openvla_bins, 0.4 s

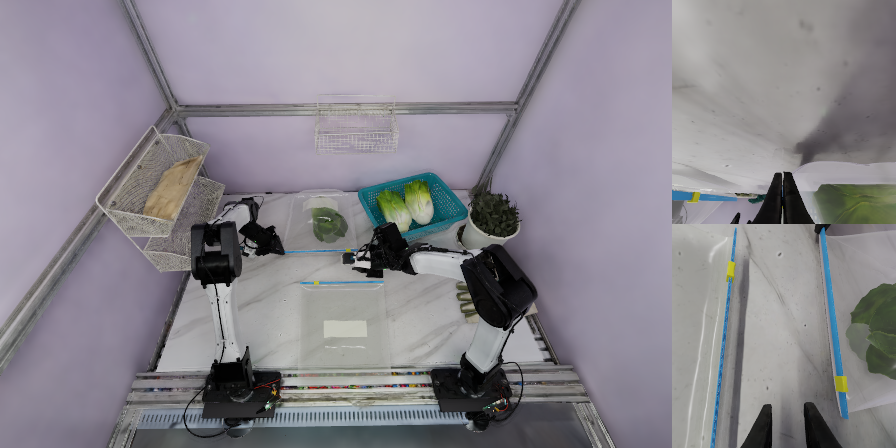R 65 132 938, -63 23 74, -2 -96 28, 21. L -196 101 1022, 53 55 65, -1 -76 65, 1. Camera 874, -1 -65 -76

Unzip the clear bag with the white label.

128 128 128 128 128 128 55 127 148 111 128 128 129 0
